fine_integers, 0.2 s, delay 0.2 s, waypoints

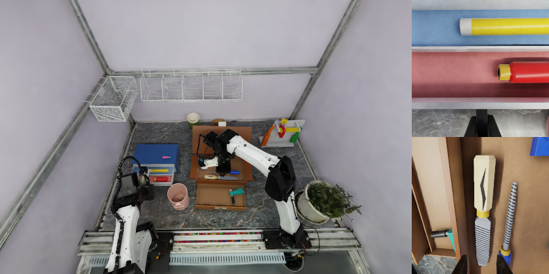R 277 -28 125, -10 1 -100, 99 -6 -10, 28. L 215 338 85, 56 0 -83, -1 -100 0, 9. Camera -115 52 888, 63 0 -77, -1 -100 -1
27716,-2786,12538,-22340,-21026,978,2772,21518,33789,8488,-30023,145,-9247,900

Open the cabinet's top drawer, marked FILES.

28008,-2786,11879,-22349,-21009,1012,2728,21526,33684,8421,-30030,158,-9253,2592
